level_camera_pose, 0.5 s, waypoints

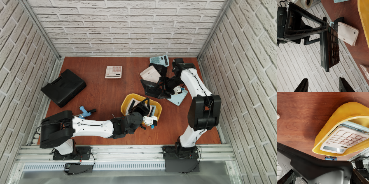R 135 751 443, -56 83 -1, 4 2 -100, 80. L 49 711 355, 43 19 88, -47 88 4, 44. Camera 911, 2 86 50, 100 -2 0
R534688361444583499504502400080 L512678339543519588453588504044

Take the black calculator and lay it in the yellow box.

R532686359442581498505501400060 L512678339542519589453588503044
